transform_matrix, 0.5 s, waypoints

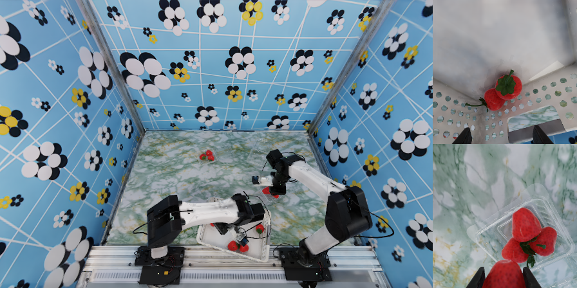R 267 -210 88, 0 0 -100, 99 -17 0, 35. L 124 48 101, 22 28 -94, -69 72 5, 56. Camera -108 68 900, 64 0 -77, 1 -100 0
right matrix: 0.172 0.985 0.003 0.267 0.985 -0.172 -0.005 -0.210 -0.004 0.004 -1.000 0.088; gripper: 0.035
left matrix: -0.691 -0.689 0.219 0.124 -0.633 0.723 0.276 0.048 -0.349 0.052 -0.936 0.101; gripper: 0.056

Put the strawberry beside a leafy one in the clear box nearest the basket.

right matrix: -0.235 0.972 0.004 0.264 0.972 0.235 0.007 -0.210 0.006 0.006 -1.000 0.054; gripper: 0.029
left matrix: -0.706 -0.676 0.211 0.132 -0.620 0.734 0.276 0.068 -0.342 0.064 -0.938 0.041
